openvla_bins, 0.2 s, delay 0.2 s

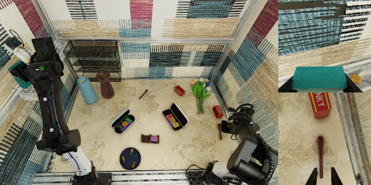R 528 219 853, 19 29 94, 96 14 -23, 24. L -481 -102 569, -95 -2 30, 22 -71 67, 69. Camera 875, -1 -63 -77

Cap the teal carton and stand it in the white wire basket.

128 128 128 128 129 128 67 126 127 128 128 127 128 174
